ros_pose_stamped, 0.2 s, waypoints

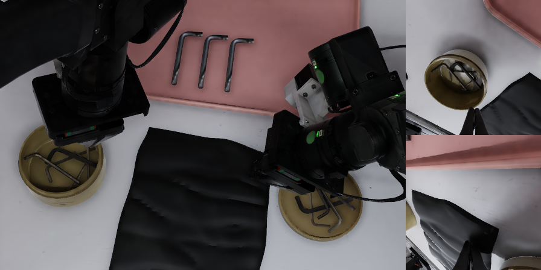R 287 -87 18, 9 57 -82, -16 -80 -58, 0. L 304 109 79, -6 16 -99, 37 -91 -17, 0. Camera 3 1 701, 44 -3 -90, -1 -100 3
right_pose: {position: {x: 0.2874, y: -0.0869, z: 0.0183}, orientation: {x: -0.948, y: 0.092, z: -0.018, w: 0.303}}
right_gripper: {position: 0.0000}
left_pose: {position: {x: 0.3035, y: 0.1088, z: 0.0794}, orientation: {x: -0.978, y: -0.191, z: 0.014, w: 0.085}}
left_gripper: {position: 0.0000}

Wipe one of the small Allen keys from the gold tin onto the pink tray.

right_pose: {position: {x: 0.2880, y: -0.0895, z: 0.0145}, orientation: {x: -0.952, y: 0.094, z: -0.021, w: 0.291}}
left_pose: {position: {x: 0.3016, y: 0.1101, z: 0.0783}, orientation: {x: -0.972, y: -0.219, z: 0.012, w: 0.083}}
left_gripper: {position: 0.0160}
